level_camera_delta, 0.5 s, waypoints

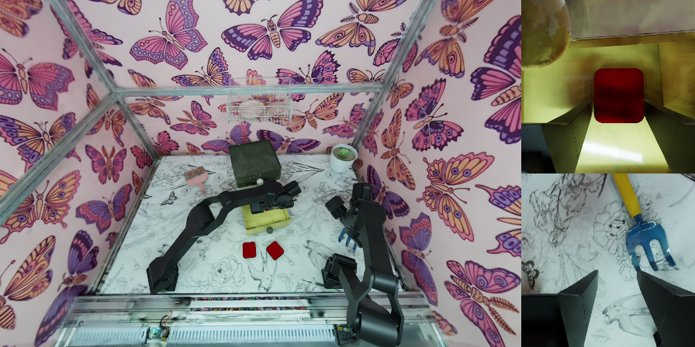R 312 693 313, 11 95 30, 55 20 -81, 45. L 31 771 436, -10 92 38, 98 2 20, 59. Camera 799, -1 77 63, 100 1 0

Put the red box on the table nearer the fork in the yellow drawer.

R500500500500500500501 L507452471500500500501
